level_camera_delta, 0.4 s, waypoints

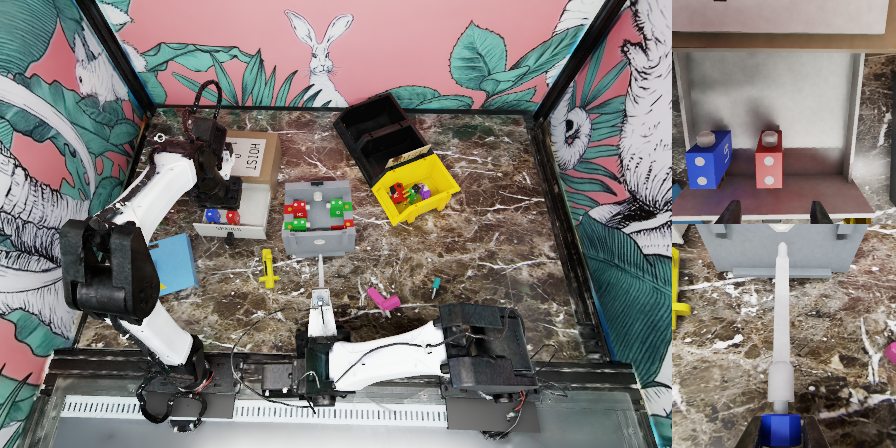R -28 803 205, -4 65 76, 100 0 5, 21. L -249 767 459, 3 98 20, 100 -2 -7, 39. Camera 875, 0 88 47, 100 0 0

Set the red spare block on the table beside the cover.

R500500500500500500479 L495502494497499502501
